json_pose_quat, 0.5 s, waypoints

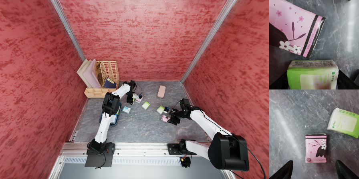R 222 -252 75, 17 37 -91, 90 -43 -1, 72. L 427 81 22, -3 -15 -99, -99 12 1, 76. Camera -50 58 797, 63 -1 -77, 0 -100 1
{"right": {"position": [0.222, -0.252, 0.075], "rotation": [0.116, -0.829, -0.519, -0.173], "gripper": 0.072}, "left": {"position": [0.427, 0.081, 0.022], "rotation": [0.062, 0.661, -0.746, 0.047], "gripper": 0.076}}

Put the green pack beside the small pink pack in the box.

{"right": {"position": [0.222, -0.251, 0.076], "rotation": [0.119, -0.827, -0.520, -0.176], "gripper": 0.071}, "left": {"position": [0.426, 0.082, 0.032], "rotation": [0.063, 0.661, -0.746, 0.046], "gripper": 0.065}}
